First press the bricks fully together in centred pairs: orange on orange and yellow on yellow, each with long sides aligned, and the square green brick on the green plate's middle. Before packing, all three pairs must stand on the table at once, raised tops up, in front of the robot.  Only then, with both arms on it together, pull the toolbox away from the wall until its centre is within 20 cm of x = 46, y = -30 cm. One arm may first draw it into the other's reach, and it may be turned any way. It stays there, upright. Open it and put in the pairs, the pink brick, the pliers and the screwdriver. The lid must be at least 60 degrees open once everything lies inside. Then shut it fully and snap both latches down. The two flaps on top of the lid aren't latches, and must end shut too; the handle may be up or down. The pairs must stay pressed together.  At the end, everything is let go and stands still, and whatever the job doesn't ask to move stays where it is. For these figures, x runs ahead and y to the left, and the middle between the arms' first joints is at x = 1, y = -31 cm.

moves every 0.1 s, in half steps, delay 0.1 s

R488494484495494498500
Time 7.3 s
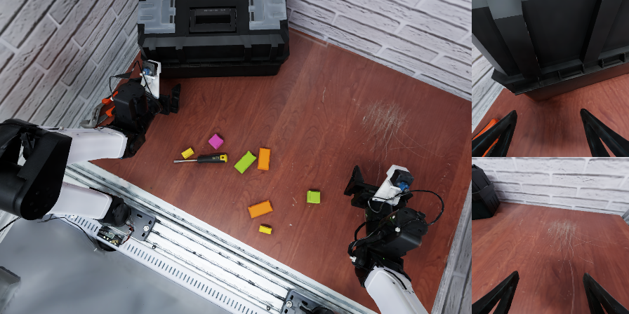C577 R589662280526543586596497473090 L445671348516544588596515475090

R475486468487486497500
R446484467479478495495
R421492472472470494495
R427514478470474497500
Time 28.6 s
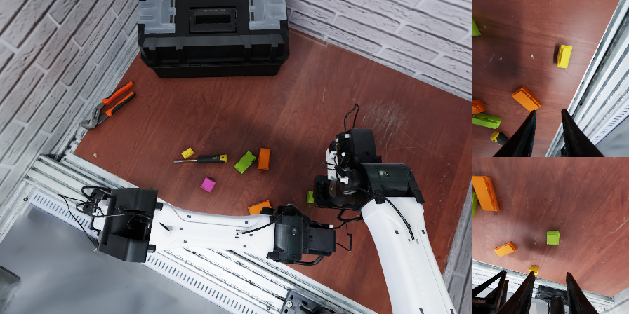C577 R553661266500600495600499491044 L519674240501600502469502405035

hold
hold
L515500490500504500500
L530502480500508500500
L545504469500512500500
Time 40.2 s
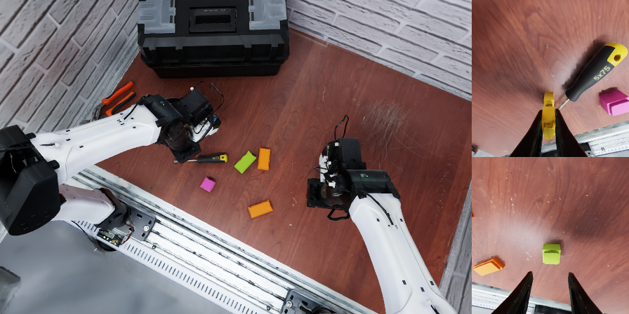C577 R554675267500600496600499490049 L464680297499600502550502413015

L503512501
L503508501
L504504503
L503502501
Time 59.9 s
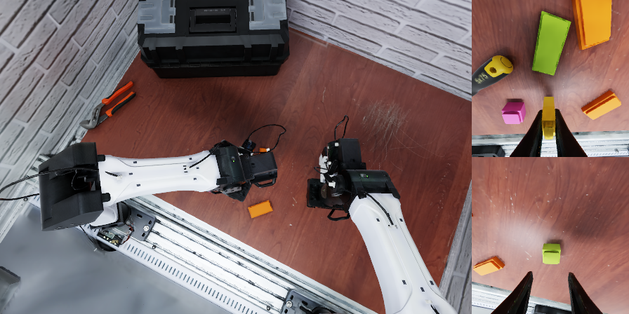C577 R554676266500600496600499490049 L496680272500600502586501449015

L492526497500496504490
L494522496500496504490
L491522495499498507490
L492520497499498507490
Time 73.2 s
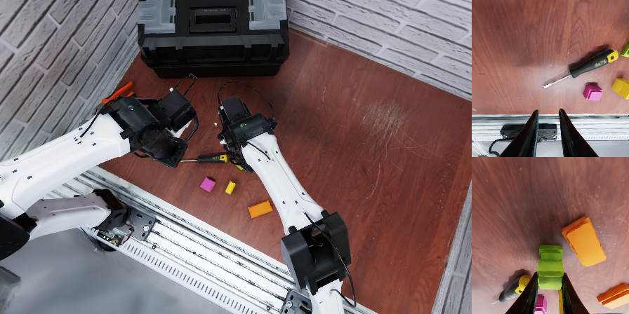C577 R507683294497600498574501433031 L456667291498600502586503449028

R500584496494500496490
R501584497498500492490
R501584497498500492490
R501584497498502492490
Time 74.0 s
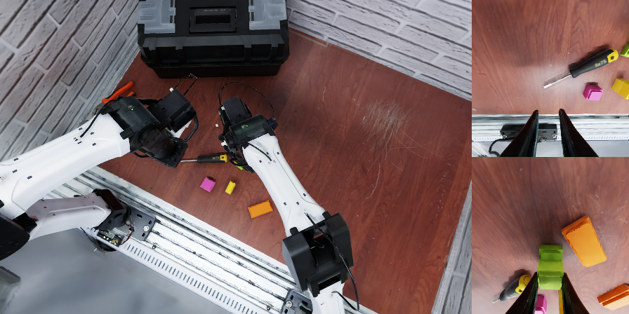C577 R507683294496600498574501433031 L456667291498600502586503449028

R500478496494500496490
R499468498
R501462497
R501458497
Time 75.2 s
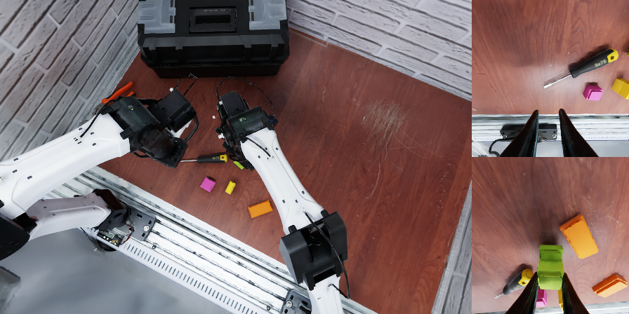C577 R507680294498600495574498433031 L456667291498600502586503449028

R500488500
R498490501
R498492501
R498492501
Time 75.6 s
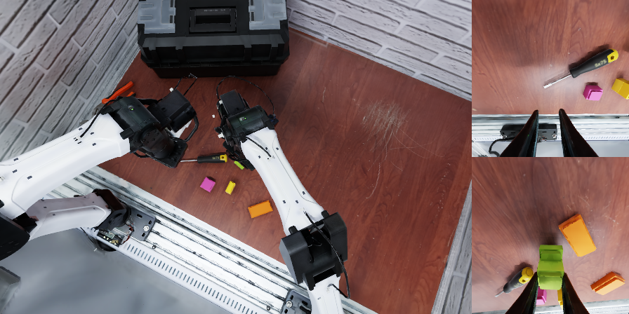C577 R508679294498600495574498433031 L456667291498600502586503449028

R498492501
R498492501
R498494501
R499494503
R499494503
R499494503
R498494501
R499494503
R498494501
R499496503
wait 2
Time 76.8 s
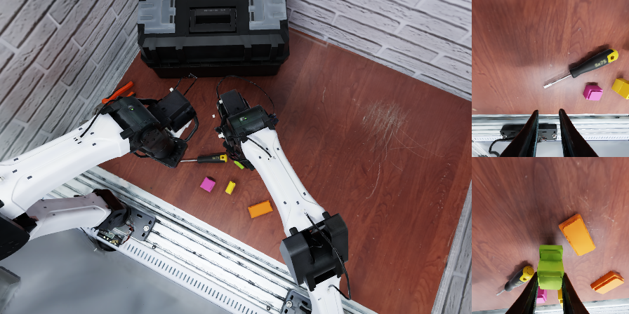C577 R507678294498600495574498433031 L456667291498600502586503449028

hold
R508492480500498500490
R516482461500494500490
R528482435500490500490
R532486429502488499490
R531498431503486501490
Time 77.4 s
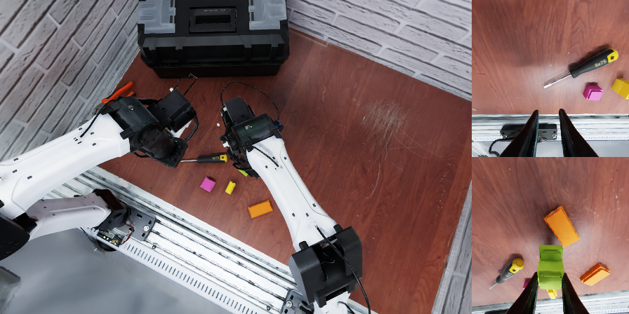C577 R512674285499600494575497434031 L456667291498600502586503449028

R532506433503484501490
R531512431503484501490
R529510432503484501490
R529508432503486501490
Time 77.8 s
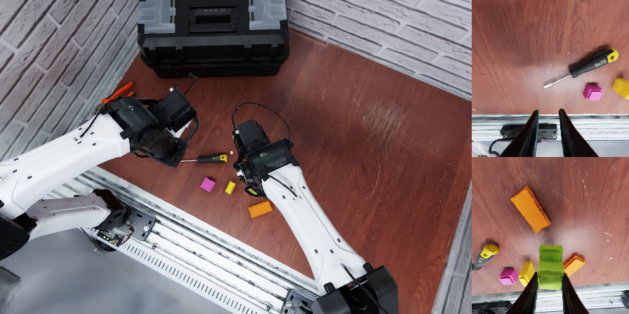C577 R518673272499600495579498439031 L456667291498600502586503449028

R529508432503486501490
R530512429500486500490
R528516426499484498490
R527520424499484498490
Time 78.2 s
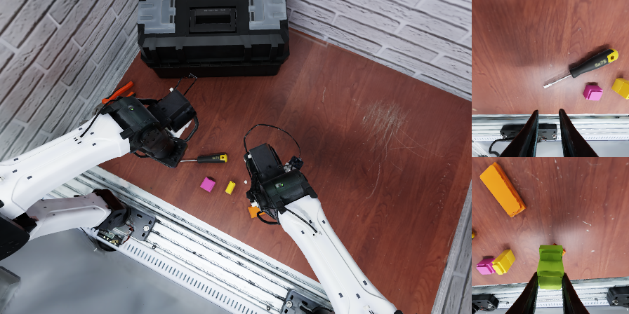C577 R523672260498600496582499442031 L456667291498600502586503449028

R527524424499484498490
R524530423499482498490
R522534431498482501490
R518536437497484499490
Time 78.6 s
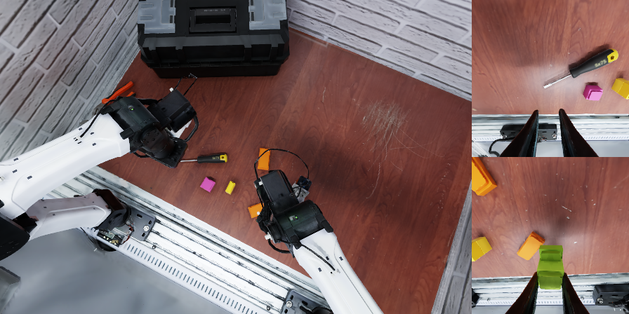C577 R527674248499600497585499447031 L456667291498600502586503449028

R513534454497486499490
R506538468498488501490
R504540476498490501490
R502540481496490500490
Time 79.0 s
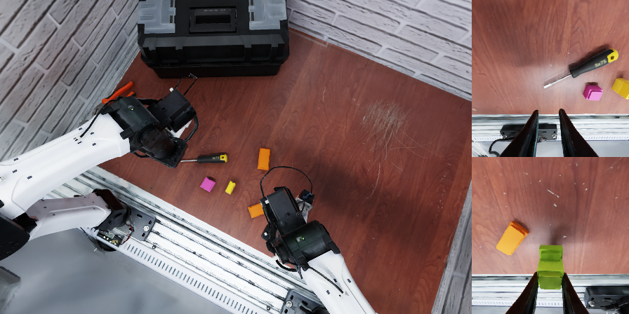C577 R530677242499600497587499450031 L456667291498600502586503449028

R501536484496492500490
R498534487496492502490
R498530487496492500490
R498530487496494500490
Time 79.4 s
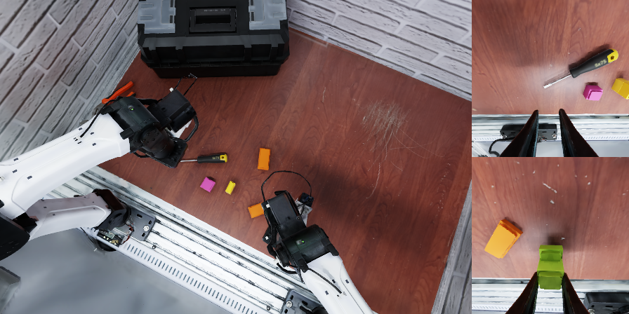C577 R530680241499600497587499452031 L456667291498600502586503449028

R497530490496494500490
R498534487496494500490
R498532487494494501490
R498528487493494499490
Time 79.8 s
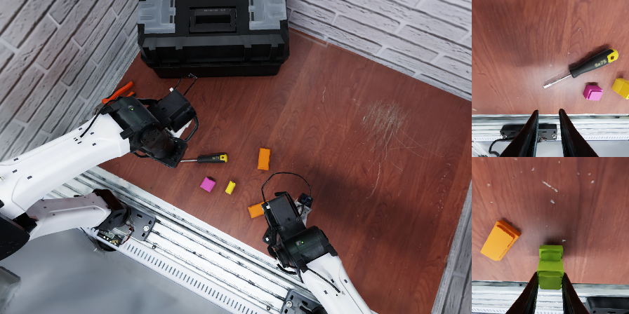C577 R530682241499600498588501452031 L456667291498600502586503449028

R498524487493494499490
R498524487493496499490
R499524485491496500490
R499524485490496498490
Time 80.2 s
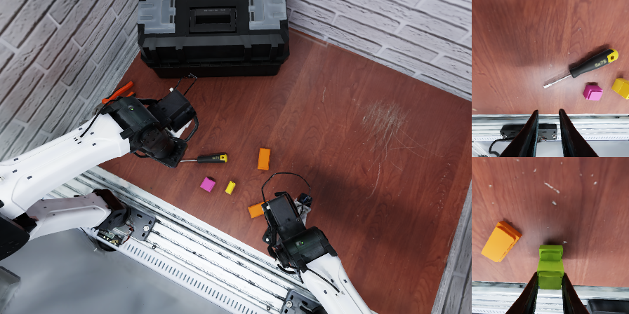C577 R530682241498600499588501452031 L456667291498600502586503449028

R499520485490496498490
R497512490494496501490
R497512490
R497512490
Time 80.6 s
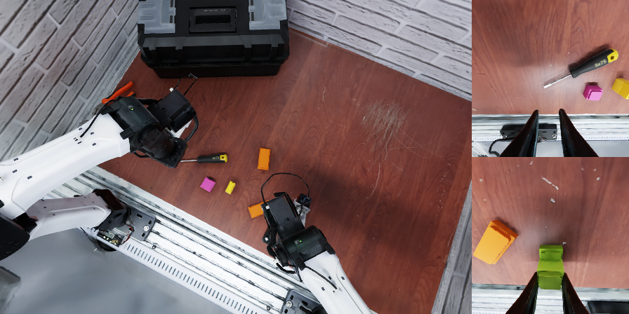C577 R530683241499600498588500453031 L456667291498600502586503449028

R497508490 L524502486500510500500
R498504492 L547504472500518500500
R500506491496500500515 L570506461500526500505
R500506491496500500514 L582506459500528500505
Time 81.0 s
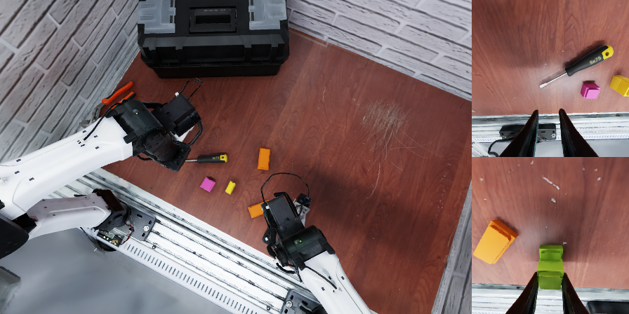C577 R530683241499600498589500453031 L461668287497600502582503442030

R500506491496500500513 L589504463501526497500
R497500495 L565500479501516497500
R496498497 L564502477501516497507
L568502471501520497507
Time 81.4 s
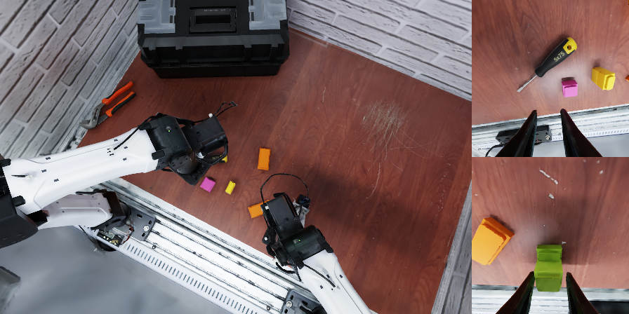C577 R530684240499600496589499454043 L471669281498600502574503432036

L582504462501526497500
L565502470501520497500
L565502473501518497506
L567504469502520499506
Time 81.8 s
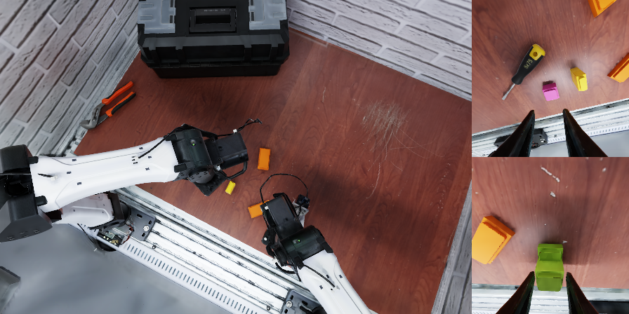C577 R530684240499600496589499454043 L481670275499600502565502424042

L583506461502526499500
L563506469500522500500
R503480496503502501500 L561504470502520499506
R503464496508506503500 L565504468500524500506
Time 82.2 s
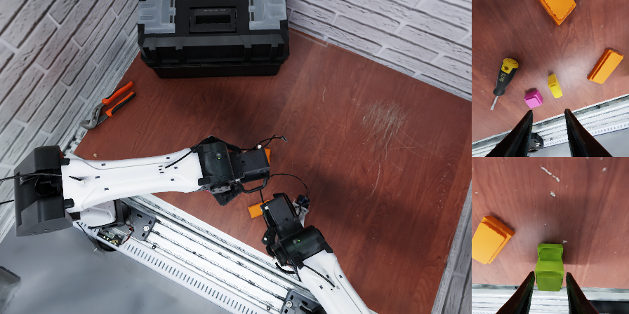C577 R530684239499600495589499454043 L491670270500600502556502417047

R501464497508506503500 L554502473500520500500
R501474502508504503500 L530504480501516502500
R501488502 L505504491500508504500
R500494504 L502502495502506504500
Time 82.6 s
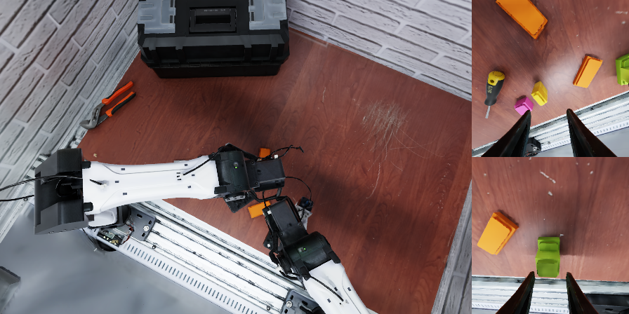C577 R530681238498600498588501453043 L498670266501600502550501414050

R500494504 L503502496
R500494504
R500494504
R500494504
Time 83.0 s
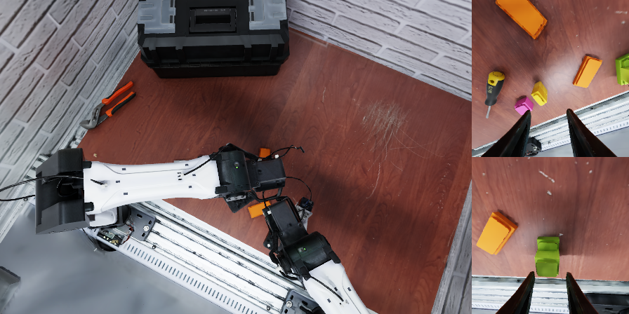C577 R530681238497600498588501453043 L498671266501600502550501413050

R500494504
R500496504
R500498504
R500498504
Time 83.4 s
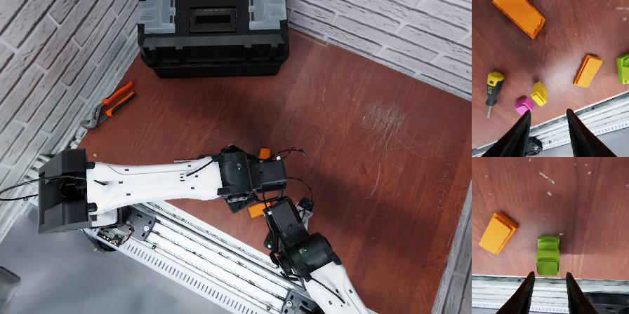C577 R530680238497600498588502452043 L498671266500600503549502413050

R500498504
R500498504
hold
hold
hold
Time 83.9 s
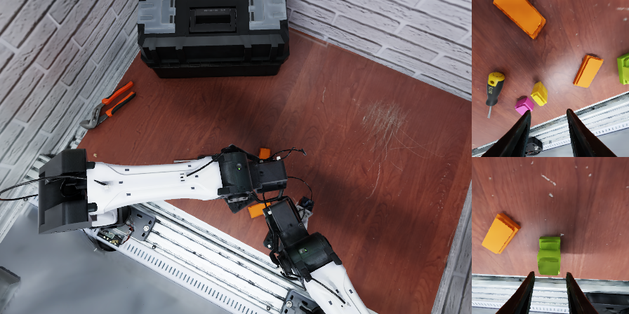C577 R530680239497600499588502452044 L498671266500600503549503413050

hold
R501526502494496496500 L475500517498490501495
R498552505488492495500 L449500532498480501495
R498550505488492495500 L450500529498480501500
R498518505497496499500 L490494507498494496505
R500478504509500505500 L543490479499510494505
